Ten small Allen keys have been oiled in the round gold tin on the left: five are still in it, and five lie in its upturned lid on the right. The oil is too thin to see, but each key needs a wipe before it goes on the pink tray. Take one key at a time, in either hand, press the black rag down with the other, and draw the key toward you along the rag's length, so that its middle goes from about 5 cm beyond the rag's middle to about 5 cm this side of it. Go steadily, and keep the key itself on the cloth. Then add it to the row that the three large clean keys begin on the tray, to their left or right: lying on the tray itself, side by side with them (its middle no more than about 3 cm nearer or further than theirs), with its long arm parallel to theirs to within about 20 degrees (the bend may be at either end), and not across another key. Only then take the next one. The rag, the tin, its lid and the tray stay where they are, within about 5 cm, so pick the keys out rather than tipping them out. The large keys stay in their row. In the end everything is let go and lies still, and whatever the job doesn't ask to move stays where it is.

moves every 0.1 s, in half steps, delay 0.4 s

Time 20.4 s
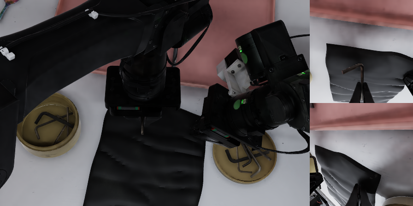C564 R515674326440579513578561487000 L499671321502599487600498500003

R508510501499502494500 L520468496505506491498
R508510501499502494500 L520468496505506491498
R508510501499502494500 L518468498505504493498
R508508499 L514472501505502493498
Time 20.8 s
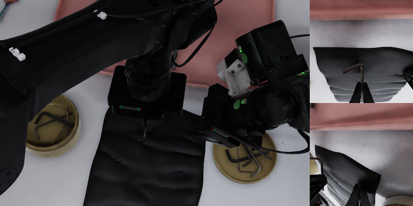C564 R515674326440579513578561486000 L500671320503599483599495489003

R508508501 L508476503504500496498
R508510501499502494500 L502482504
R508508499 L500482504
R508510499499500494500 L500486504
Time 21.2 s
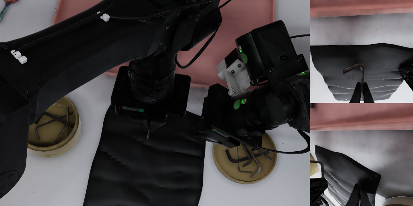C564 R515674326440579513578561486000 L501670319504599483599494487003

R506508499 L500492502
R508510499499502494500
R506508499499500494500
R508508501
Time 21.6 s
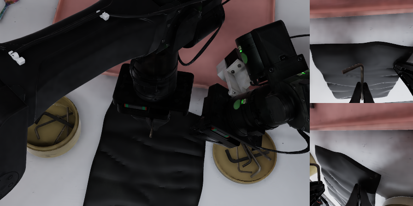C564 R515674326440579513578561486000 L502668319505599484599493486003

R508508501
R508508501
R506508499
R506508499
R506508499 L500510500
R508508499 L500516500
R508508499499502494500 L500532500
R508508499 L498548500
R508508499 L498558498
R508508501 L500558500
R508508501499502494500 L502546498
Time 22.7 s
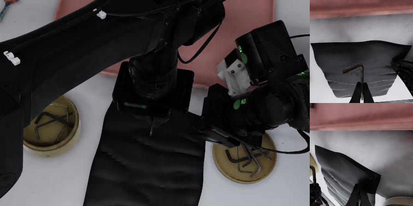C564 R515674326440579513578561486000 L502667320506599485599492486003

R508508501 L499540492
R508508499 L494532475
R508508501 L492524461
R508508499499502494500 L489518447
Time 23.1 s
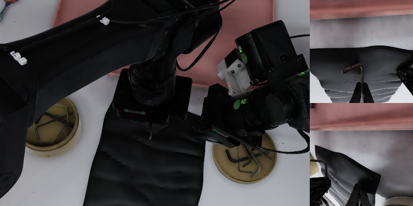C564 R515674326440579513578561486000 L502672319506599485599492486003

R508508499 L488518437
R508508499 L487520433494500505498
R508508501 L486520435494498505498
R508508501 L486520435494498505498
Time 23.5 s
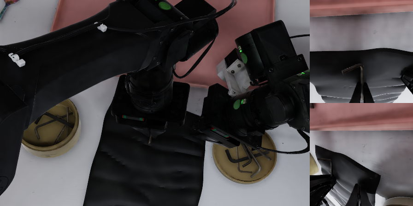C564 R515674326440579513578561486000 L502674318507599487599491486003

R508508499 L486520435494498505498
R508508499 L486518435494498505498
R508508501 L484520433494498505498
R508508501 L484518433494498505498
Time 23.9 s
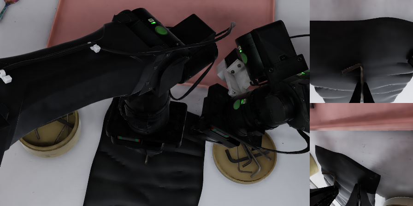C564 R515674326440579513578561486000 L501674310507599487599491486003

R508508499 L484518433494498505498
R508508499 L484518433492498505498
R508508499 L484518435492498505498
R508508501 L485516445492498505498
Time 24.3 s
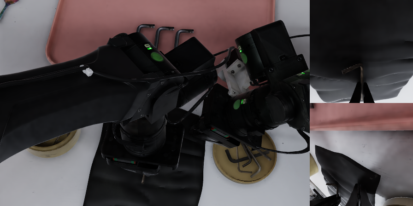C564 R515674326440579513578561486000 L499674302508599488598491485003

R508508501 L486512455492496505498
R508508499 L487486467492496505498
R508508499 L488458477494498505498
R508508499 L482442500498498504498
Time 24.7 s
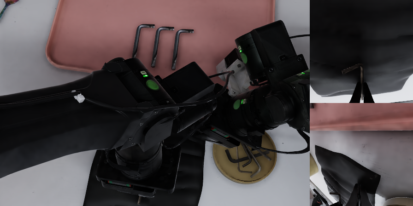C564 R515674326440579513578561486000 L498674295508599488598491485003

R508508501 L480430526504498502498
R508508501 L475452573512496499498
R508508499 L465478612518496498498
R508508499 L465500654526496499498
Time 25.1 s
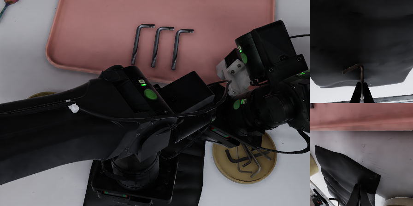C564 R515674326440579513578561486000 L497671291507599486599491486003

R508508499 L473510679532500499498
R508508499 L485522696534502501498
R508508499 L488528704536502501498
R508508499 L489526700536504499498
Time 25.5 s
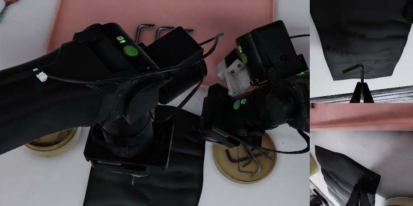C564 R515674326440579513578561486000 L495661303512599492599487490003

R508508499 L490524692538504498498
R508508499 L492522664532504499498
R508508499 L495524639528504501498
R508508499 L495528593518504502498
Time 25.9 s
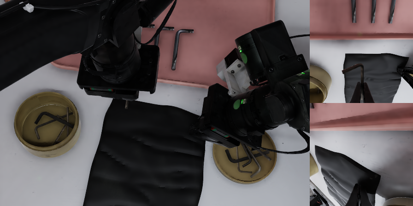C564 R515674326440579513578561486000 L493661333515598509599486492003

R508508499 L496534559513504505498
R508508499 L491542533507502505498
R508508499 L491546529504502504498
R508508499 L491548529
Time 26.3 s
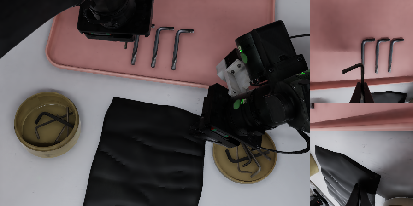C564 R515674326440579513578561487000 L492661358518595524598484490003

R508508499 L488550525
R508508499 L490548519
R508508499 L493546515
R508508499 L495544511
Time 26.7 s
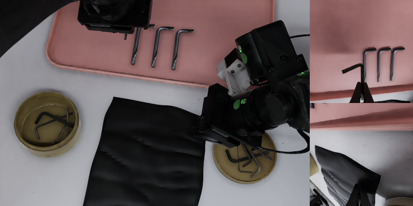C564 R515674326440579513578561487000 L492662362518595527598484488003

R508508499499502494500 L495546509
R508508499 L493546509
R508508499 L493546509
R508508499 L493540507
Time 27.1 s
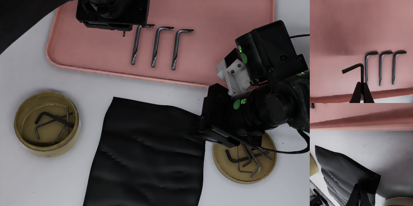C564 R515674326440579513578561487000 L491663363519594528598484488003

R508508499 L495524507
R508508499499502494500 L499504506
R508508499 L500494504
R508508499 L500494502
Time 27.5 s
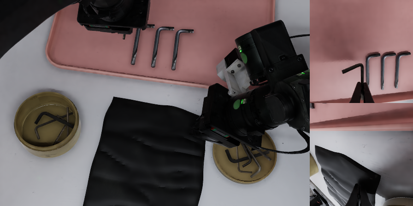C564 R515674326440579513578561487000 L491666364518595527598485488003

R508508499499502494500 L500494500
R508508499499502494500 L500494498
R508508499499502494500 L500496498
R508508499499502494500 L500496498
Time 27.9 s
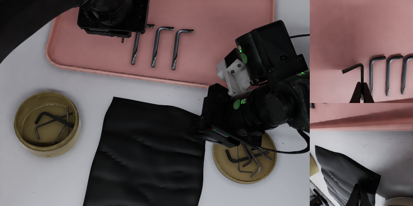C564 R515674326440579513578561487000 L490669365517595527598486488003

R508508499499502494500 L500496498
R508508499499502494500 L500496498
R508508499499502494500 L500496498
R508508499499502494500 L500496498
R508508499499502494500 L500496498
R508508499499502494500 L500500500
R508508499499502494500 L502508502
R508508499499502494500 L503518506
R508508499499502494500 L503530508
R508508499499502494500 L503534508
R508508499499502494500 L503536506
R508508499499502494500 L503530506
R508508499499502494500 L503526506
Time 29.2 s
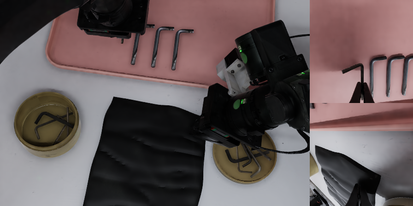C564 R515674326440579513578561487000 L490670364517595527598486488003

R508508499499502494500 L503522506
R508508499499502494500 L502522504
R508508499499502494500 L500522504498500502514
R508508499497502494500 L500522502498500502507
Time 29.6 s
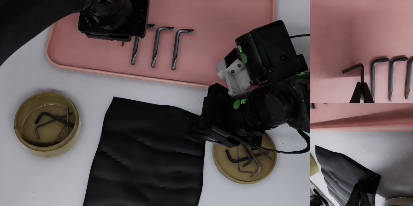C564 R515674326440579513578561487000 L490672365517594528598486488003

R508508499499502494500 L500520502
R508508499499502494500 L500510502
R508508499499502494500 L502502504
R508508499499502494500 L502496504
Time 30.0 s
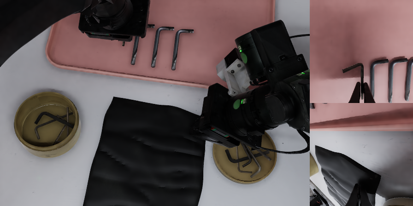C564 R515674326440579513578561487000 L490672365517594528598486488008

R508508499497502494500 L502496504
R508508499497502494500 L502490502
R508508499499502494500 L502484502
R508508499499502494500 L502462502
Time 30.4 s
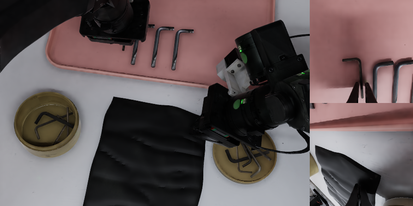C564 R515674326440579513578561487000 L490675365516595527598487488008

R508508499497502494500 L502442502
R508508499499502494500 L497422494
R508508499499502494500 L493412487
R508508499497502494500 L475424454486482499500
R508508499499502494500 L463426427480466498500
R508508499499502494500 L440440383467436489509
R508508499499502494500 L425448352458412482509
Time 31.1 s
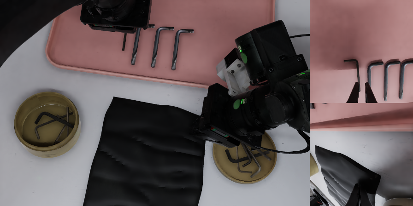C564 R515674326440579513578561487000 L491668367517594529598486488008

R508508499497502494500 L417458331453390470506
R508508499499502494500 L417464329454376460500
R508508499499502494500 L428480342462378455500
R508508499499502494500 L445488363469384453500
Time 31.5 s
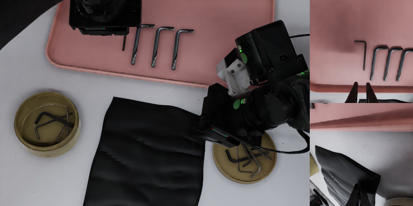C564 R515674326440579513578561487000 L485662357513597521599486505014

R508508499497502494500 L473498408482410458500
R508508499497502494500 L493506444491434465500
R508508499497502494500 L508500479498460476500
R508508499499502494500 L513494493498476484500
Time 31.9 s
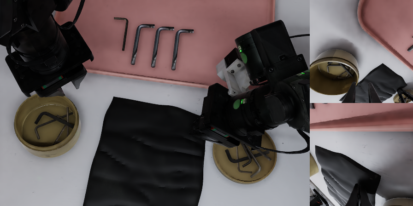C564 R515674326440579513578561487000 L470660330517598507578483560017

R508508499497502494500 L512486499501486488500
R508508499497502494500 L508484495499492492500
R508508499497502494500 L505486489499494492500
R508508497499500494500 L503486488497496494500
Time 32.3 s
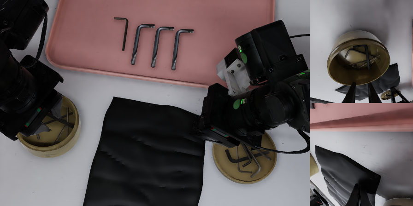C564 R515674326440579513578561487000 L466663321527596508553478582017

R508508497497500494500 L501488488
R508508499497502494500 L499492490
R508508499499502494500 L497500490
R508508497497500494500 L497504490
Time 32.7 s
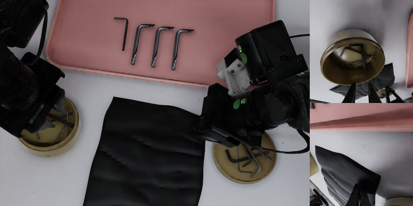C564 R515674326440579513578561487000 L467662322529595510549476584017

R508508499497500494500 L497504494
R508508499497502494500
R508508497497500494500
R508508497499500494500
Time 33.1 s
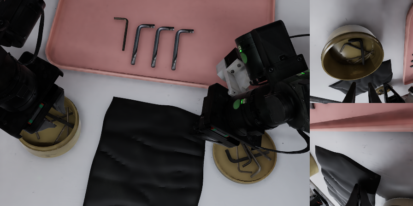C564 R515674326440579513578561487000 L468660321531594510548475584017

R508508497499500494500
R508508497497500494500 L501510506502496500500
R508508497497500494500 L501522510504492498500
R508508497497500494500 L502540516504486498500
R508508497497500494500 L503552526506480495500
R508508497499500494500 L507550531508482495500
R508508497497500494500 L509550531506486497500
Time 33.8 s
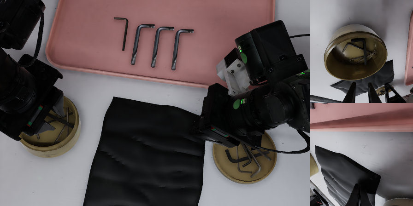C564 R515674326440579513578561487000 L467661320531595509547476585017

R506508497497500494500 L509544527506492499500
R508508497497500494500 L508540525506496499500
R508508497499500494500 L508534519
R508508497497500494500 L506530516
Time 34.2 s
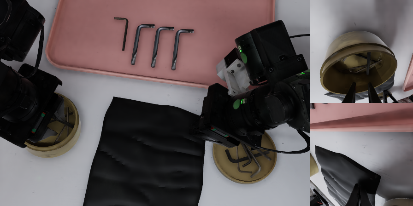C564 R515674326440579513578561487000 L467667321532594512541475588017

R508508497497500494500 L505522512
R508508497497500494500 L503518508
R508508497497500494500 L501516506
R506508497497500494500 L500516504
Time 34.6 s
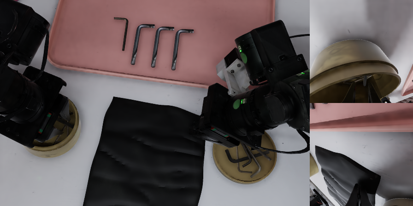C564 R515674326440579513578561487000 L468671324533593514538473588017

R506508497497500494500 L500518502
R508508497497500494500 L500518502
R508508497497500494500 L500516502
R508508497497500494500 L500508502
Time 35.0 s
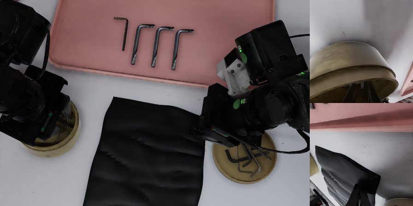C564 R515674326440579513578561487000 L469672325533593516538472588017

R506508497497500494500
R508508497497500494500
R508508497497500494500
R508508497497500494500
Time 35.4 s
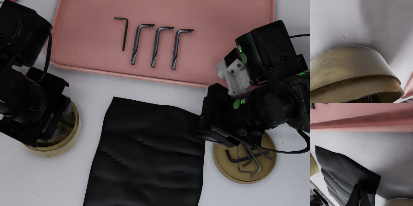C564 R515674326440579513578561487000 L469674325533593515538473588017

R506508497497500494500
R506508497497500494500 L500502498498500502482
R508508497497500494500 L500502498498500502482
R508508497497500494500 L500500498498500500495
R508508497497500494500
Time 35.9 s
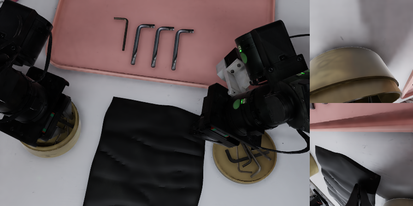C564 R515674326440579513578561487000 L469674325533593516538472588017

R508508497497500494500
R508508497497500494500
R508508495497500494500 L496494498
R506508495497500494500 L494488501
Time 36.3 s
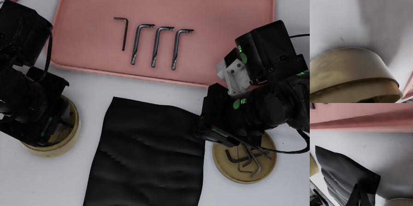C564 R515674326440579513578561487000 L469674325532593516538472588005

R508508497497500494500 L490482501
R508508497497500494500 L488476503
R508508497497500494500 L490476505
R508508495497500494500 L495476509
R508508497497500494500 L501476510508502497496
R508508497497500494500 L501476512508502497496
